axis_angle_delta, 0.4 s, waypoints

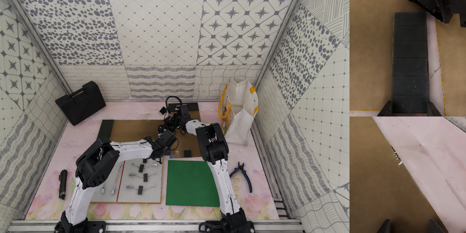R 552 -14 15, 40 73 -55, 88 -48 1, 41. L 387 -11 18, 59 0 -81, -1 -100 0, 37. Camera -116 -79 896, 63 0 -77, 0 -100 0

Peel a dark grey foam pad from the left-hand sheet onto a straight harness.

right position: -0.3 -0.2 -1.6; rotation: -0.63 0.77 -0.11 2.1; gripper: 4.2
left position: -0.4 0.4 3.4; rotation: 0.66 0.71 -0.26 0.6; gripper: 3.2
